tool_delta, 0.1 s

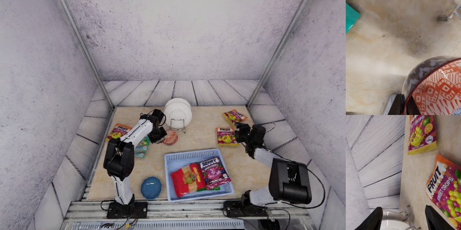R 404 757 552, -13 40 91, 8 92 -39, 56. L -76 801 482, 23 97 9, 86 -25 46, 5. Camera 900, 0 75 66, 100 1 0

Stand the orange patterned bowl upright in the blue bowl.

R551502548485490499501 L461462416501495530495
